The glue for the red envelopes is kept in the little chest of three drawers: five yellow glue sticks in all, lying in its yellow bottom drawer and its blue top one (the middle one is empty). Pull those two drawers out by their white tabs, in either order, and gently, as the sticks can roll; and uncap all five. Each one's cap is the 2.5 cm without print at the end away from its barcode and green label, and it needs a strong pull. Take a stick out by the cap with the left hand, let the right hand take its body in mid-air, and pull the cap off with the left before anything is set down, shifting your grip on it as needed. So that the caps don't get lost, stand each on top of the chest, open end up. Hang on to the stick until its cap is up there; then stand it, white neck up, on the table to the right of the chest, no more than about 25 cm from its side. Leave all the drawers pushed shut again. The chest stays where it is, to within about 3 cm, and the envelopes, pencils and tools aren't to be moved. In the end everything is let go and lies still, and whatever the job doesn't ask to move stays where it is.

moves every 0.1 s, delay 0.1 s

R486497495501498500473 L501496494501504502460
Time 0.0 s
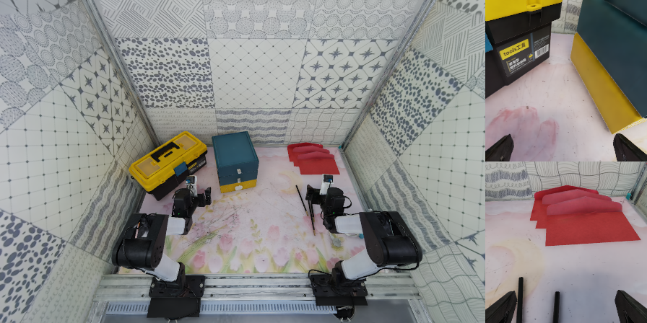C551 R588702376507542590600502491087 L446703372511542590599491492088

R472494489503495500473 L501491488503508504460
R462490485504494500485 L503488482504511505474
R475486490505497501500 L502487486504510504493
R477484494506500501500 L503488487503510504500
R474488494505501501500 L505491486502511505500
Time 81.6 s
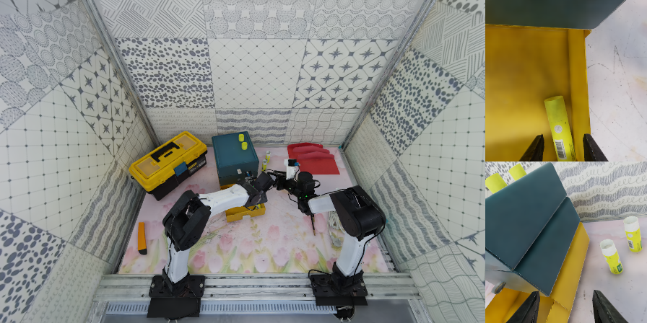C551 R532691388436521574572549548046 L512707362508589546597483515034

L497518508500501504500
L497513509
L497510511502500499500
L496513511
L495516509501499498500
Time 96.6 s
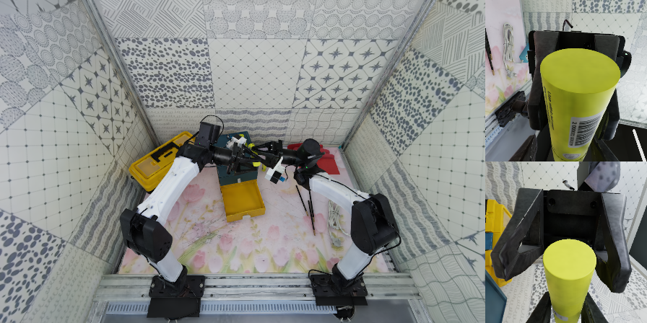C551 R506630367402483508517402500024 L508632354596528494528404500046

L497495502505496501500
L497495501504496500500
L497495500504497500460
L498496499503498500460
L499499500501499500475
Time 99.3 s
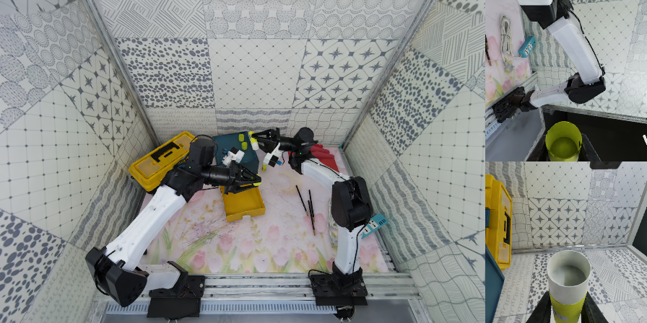C551 R507634388402482508518402498024 L508629333596529501529405495024

R497506504 L502502497497502499490
R498507504 L502502497497502499490
R499505503 L502502497498502500490
R499502501 L501500498
L501499498
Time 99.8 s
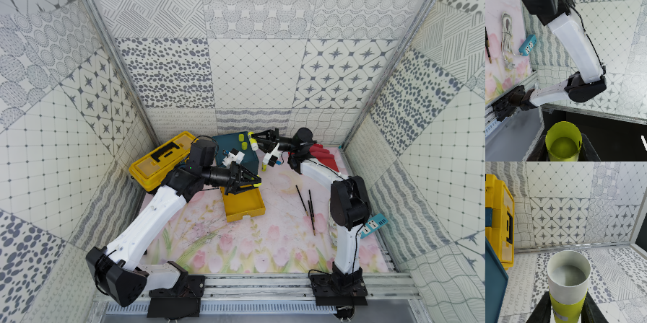C551 R506636389402483508517402500024 L508629332596530500530405496024

hold
hold
hold
hold
hold
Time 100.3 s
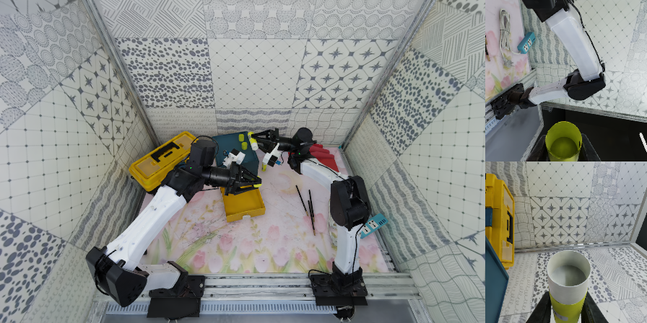C551 R506636389402483509517402500024 L508629332596529499529404497024

hold
hold
hold
hold
hold
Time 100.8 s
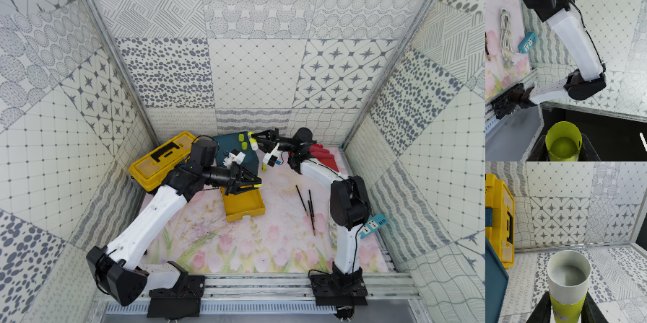C551 R506636389402483509517402500024 L508629332596529498529404496024

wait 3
R504501501496503502490 L498506515506499501490
R507503501491505504490 L497512529513499502490
R509504501489506504490 L497513531514499502490
R511503500487507505490 L493515536517498503490
R514495499488508506490 L491512537521499503490
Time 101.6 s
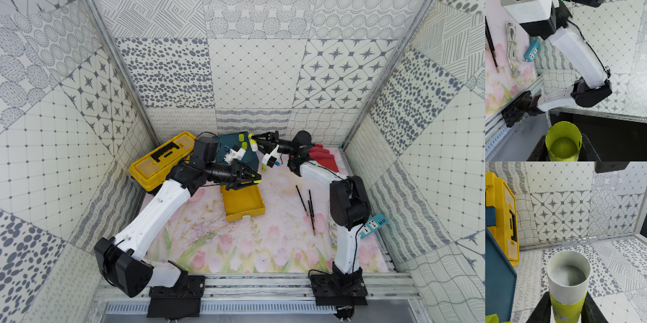C551 R507641391403483515519402510024 L508634340595532502532406487024

R514490498490508506490 L491508535521499503490
R515491499490508506490 L490510538521499503490
R515494500489508506490 L489513539521499504490
R514497500489508506490 L488512539520498504490
R515499502488508506490 L487512541520498505490
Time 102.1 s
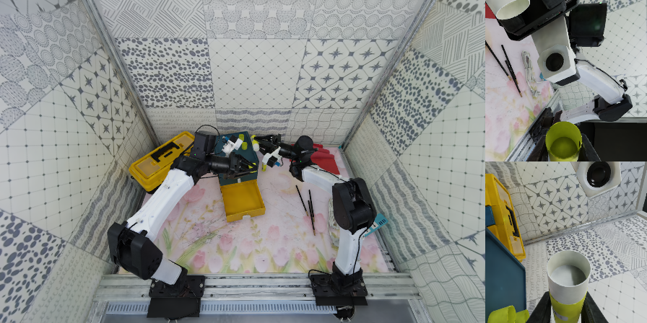C551 R510642391405481527525406522024 L505638355593534510535413466024

R516499503488509507490 L486511542521498505490
R517499503489509507490 L485510542521498505490
R517500503489509507490 L483513543521497506490
R518500504489509507490 L483513545521497507490
R518499504489509507490 L483512544521497507490
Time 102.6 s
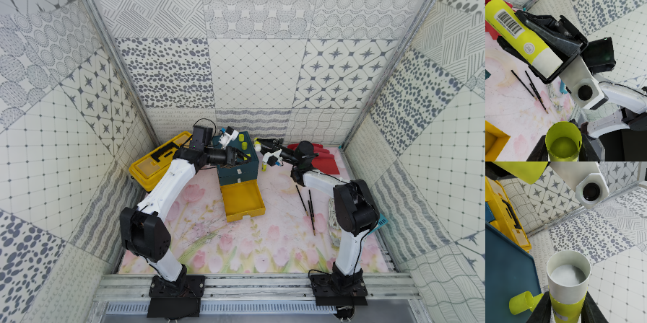C551 R513646393410482539533412535024 L500643369592536518540424449024

R518500504489509507490 L482511546522497507490
R518501504489509507490 L481512546522497507490
R518502504490509507490 L481512546521497507490
R518503505489509507490 L480512546521498508490
R518504506489510507490 L479512546521498508490
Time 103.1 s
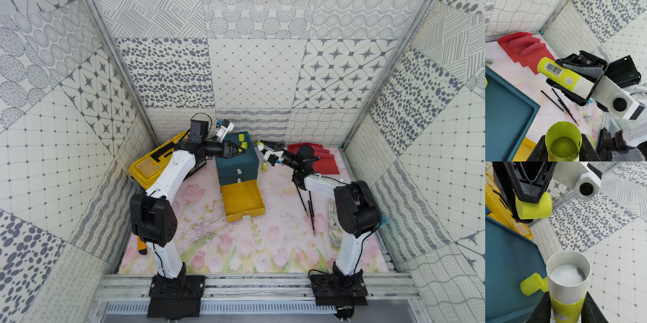C551 R517651396416485551541420544024 L494648386589537528546441434024

R518504505490509507490 L480512544520498508490
R518506506489510507490 L479514544520498509490
R519509507488510508490 L480515545521498510490
R518508507489509507490 L481513542519498509490
R518511508488509508490 L481515542520498510490
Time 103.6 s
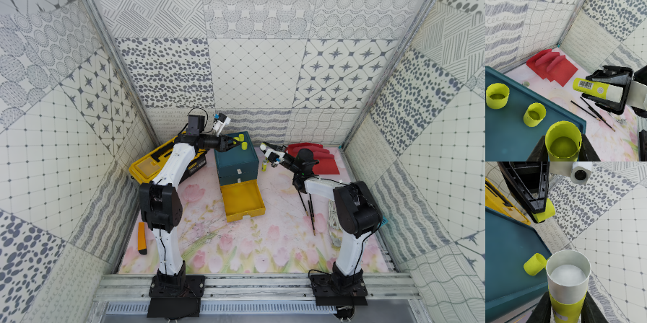C551 R520657399423488563551430550024 L488652401585537537550462422024

R519515510487510508490 L480517543521498511490
R516516508488509507490 L483515537518498510490
R517524510486509507490 L485518537519499512490
R518531513484510508490 L486520537521499513490
R519540516481511509490 L489524532519499512490
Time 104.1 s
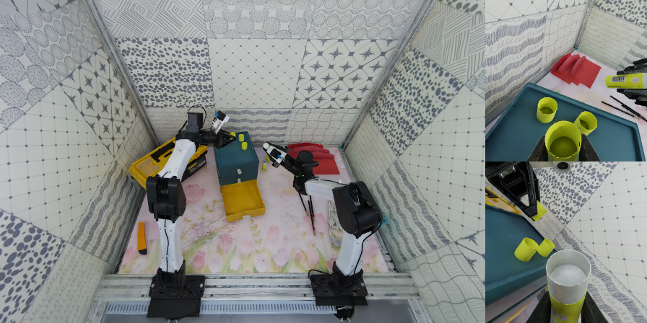C551 R524660403431491572562441552024 L485657415582537544551487415024

R520549519479512509490 L489529524514499510490
R520553519478513509490 L490527517509498507490
R521552519478513510490 L491525511505498504490
R520551519479513510490 L491525508502497503490
R520551519480513511490 L492524507500497502490
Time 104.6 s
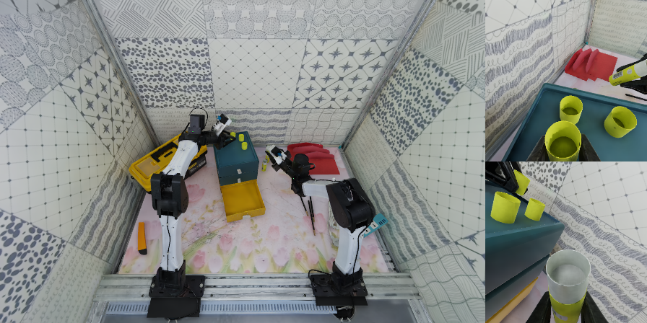C551 R529677410443504582575461553024 L484664419580537547550501414024

R515536514486510508490 L492518507500497502490
R514532515487509509490 L492515507500497501490
R513529516488509510490 L492515506500497501490
R511523514491508509490 L492516506499497501490
R512533513489508508490 L492516505498497501519
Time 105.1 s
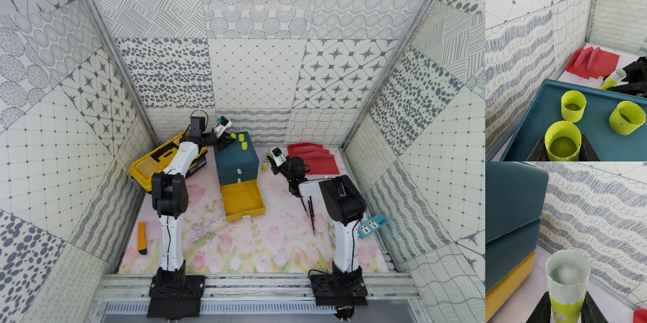C551 R533691415453515587584477549024 L484666419580537547550503414024

R513538513487509509490 L492513505498497501519
R511531513490508508490 L491514505498496501517
R511535512489508509490 L492513505498497501500
R511538512488509510490 L493512504498497501500
R510532511490507509490 L495508503
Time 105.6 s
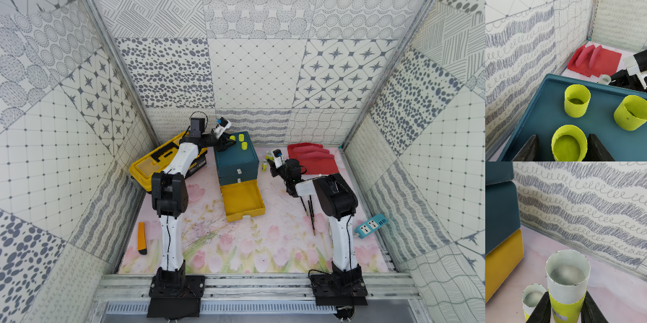C551 R535703419460525588590490543024 L483667420579537548551503414042

R509534509491506508490 L494497501
R508533506493505507490 L492488499
R507528505496504506490 L488475493498498501500
R505523502498502504490 L485462488498498501500
R505514502501501503490 L484459476498498502500
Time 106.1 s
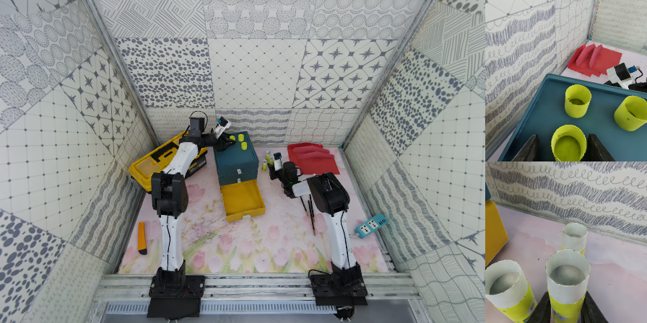C551 R537717421465533587593499538024 L482666419578539548552501415042

R504505503503501503490 L485456464498498503500
R504506503502500503490 L491453453498498504500
R504507501 L497455446499499506500
R504507501 L499462444498500507500
R504508500 L500472443496500508500
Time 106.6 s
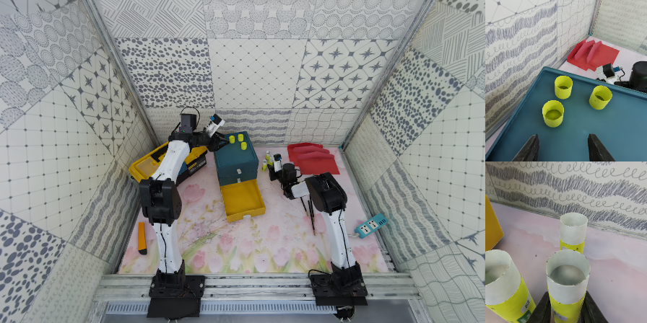C551 R537718422465531588593500537024 L475656407573546550557500418042

R504508500 L501481458497500506500
R504507499500500501523 L504486456496500507500
R504508499500500501523 L504487453495500508500
R504508499500500501520 L504486444494500510500
R503506499 L503481454497501508500
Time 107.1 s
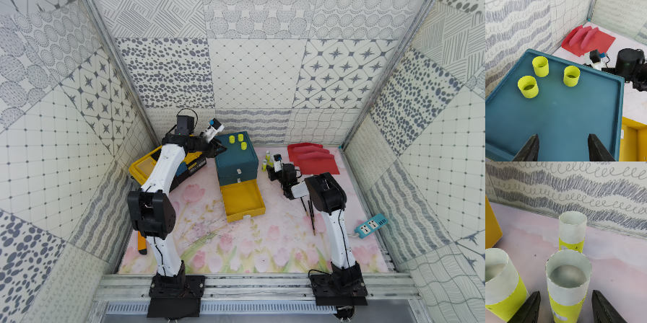C551 R537719422465531588593500537045 L474654393567557548559498419042

R502501499 L502481453497500508500
R500497499 L500486451495500510500
R499497499 L500490443493499512500
R499500498 L500489453495500509500
R501498492 L498489452495500509500
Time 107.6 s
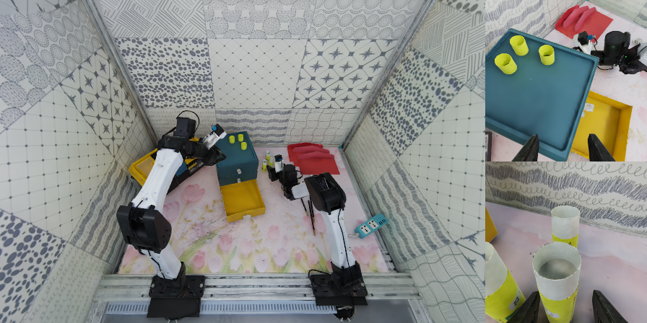C551 R538719422465530589593500536046 L474650379559567545560501420042

R503497487 L496491455494499510500
R505493486 L497494453493499510500
R504487488 L498493455494500509500
R503487492 L498492463496500507500
R503485492 L497492468496499506500
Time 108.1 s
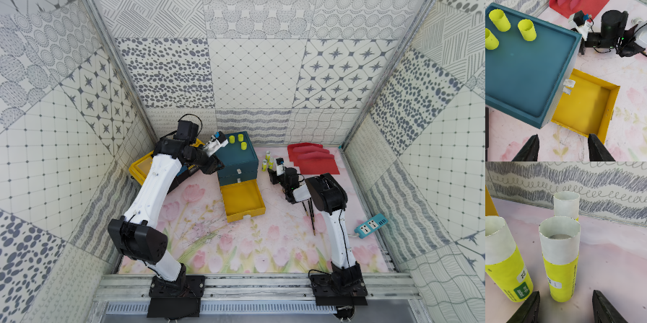C551 R540721417465531588593501536046 L473649367550576542561503421042

R503483492 L498493471496499505500
R504481491 L498492472496500504500
R503479493 L498489473498500503500
R503478495 L499487475499500503500
R502476496504499501500 L500486475
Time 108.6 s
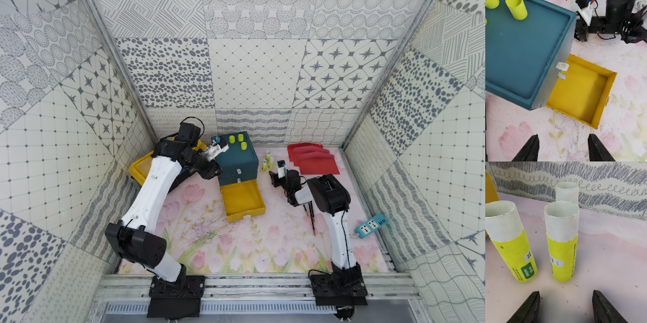C551 R542721413466534588593501536046 L471651362544581538562503422042

R502475496504499501500 L500486476500500502500
R502475497504499501500 L500486477
R500476500504500501500 L500488480
R499477502504500501500 L501489483
R499479503504500501500 L501489485
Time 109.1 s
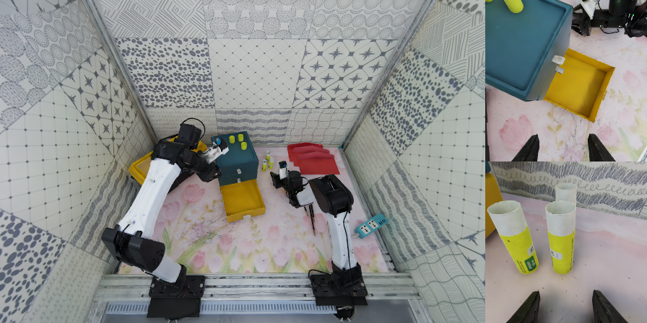C551 R543720411465534588593501536046 L471650360542582538563504422042

R499480503504500501500 L502489486
R499480503504500501500 L502489486
R499482502504500500500 L502489486
R499488501 L502490488
R499496500 L501492492
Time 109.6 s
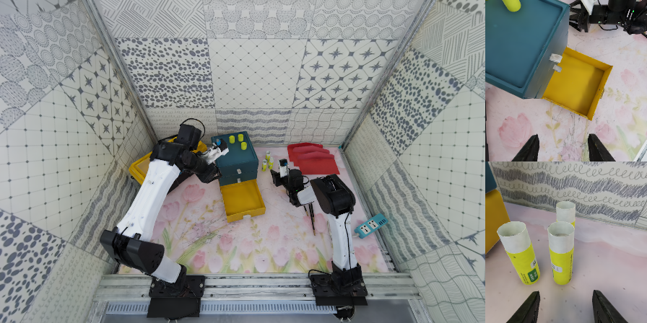C551 R542714412465529589593501536046 L471648357542582538562504422042

R500503499 L501496496
R500504499
R500504499
R500503500 L501499502
R500503500 L501499502
